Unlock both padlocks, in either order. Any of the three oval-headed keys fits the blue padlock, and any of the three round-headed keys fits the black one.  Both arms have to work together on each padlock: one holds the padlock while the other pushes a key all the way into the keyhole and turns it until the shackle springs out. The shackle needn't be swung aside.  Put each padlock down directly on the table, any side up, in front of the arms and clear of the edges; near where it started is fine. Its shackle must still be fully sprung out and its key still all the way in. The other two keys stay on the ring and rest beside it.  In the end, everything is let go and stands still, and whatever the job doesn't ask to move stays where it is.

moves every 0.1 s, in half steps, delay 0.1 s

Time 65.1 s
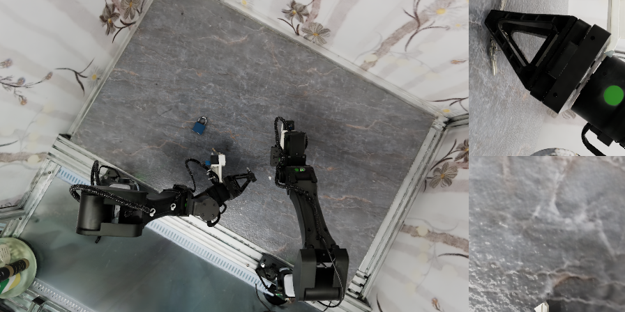C587 R537729271500593538600500500015 L509706246585524548516404521031

R504502495497502499486
R504504495497502499486
R504504495497502499486
R504502495
R504502495
R502502495
R502502495
R502502495
R504502495
R502502495
R502502495
R502502495
R503502496
R502502495
R502502495
R502502495
R498458488502500512490 L494468501504510495490
R492414481507500526490 L488434504509518491490
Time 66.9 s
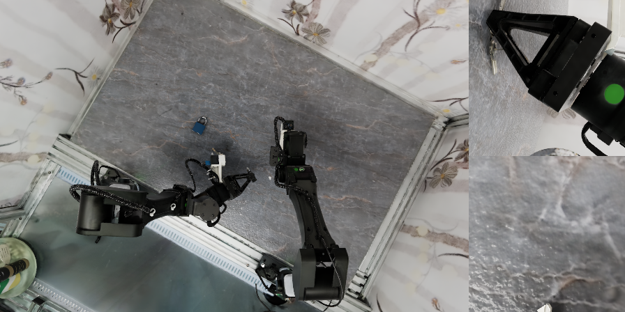C587 R537729271500593537600500500015 L509706246585524547516403521031

R482374467511500537490 L483402502511524487490
R471336468520500546490 L479388507513526486490
R465356490524498537490 L483432502512520496490
R456362481524496537490 L480452497511520503490
